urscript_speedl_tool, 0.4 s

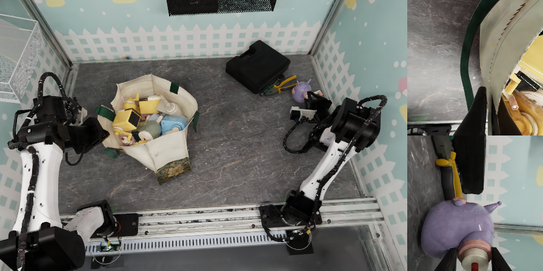R 429 809 631, -25 11 96, -3 -99 11, 33. L -306 686 384, 30 81 50, 79 -50 35, 3. Camera 873, 0 87 49, 100 0 0

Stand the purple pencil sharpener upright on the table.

speedl(in_tool([0.001, -0.003, -0.001, 0.00, -0.02, 0.00]), a=5) # right
rq_move(255) # right
speedl(in_tool([0.000, 0.000, 0.000, 0.00, 0.00, 0.00]), a=5) # left
rq_move(255) # left
